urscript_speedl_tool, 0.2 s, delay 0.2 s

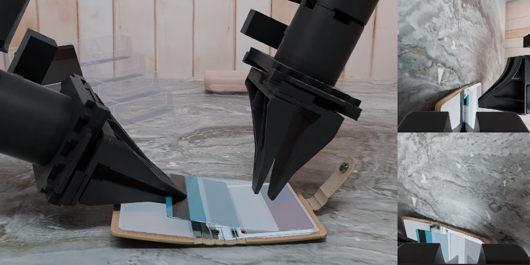R 58 164 402, -41 91 -5, 91 41 9, 12. L -22 166 382, 79 46 39, 49 -87 4, 4. Camera 187, 0 29 96, 100 0 0

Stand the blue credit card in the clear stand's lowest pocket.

speedl(in_tool([0.000, 0.000, 0.000, 0.00, 0.00, 0.00]), a=5) # right
rq_move(209) # right
speedl(in_tool([0.015, -0.010, -0.044, 0.01, -0.05, 0.01]), a=5) # left
rq_move(255) # left
